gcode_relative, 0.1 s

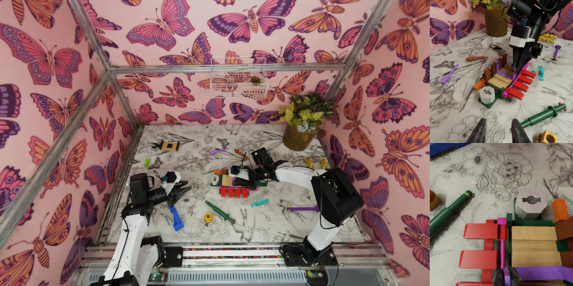R 288 -27 76, 2 75 -67, 100 -2 1, 4. L 225 186 184, 48 -84 -27, -87 -50 0, 28. Camera -120 61 885, 63 1 -78, -1 -100 -2

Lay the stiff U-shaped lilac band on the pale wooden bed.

T1 G91 G1 X0.1 Y-0.2 Z-0.4 A0.0 B0.0 C0.0 S0.0
T2 G91 G1 X0.0 Y0.0 Z0.0 A0.0 B0.0 C0.0 S26.9
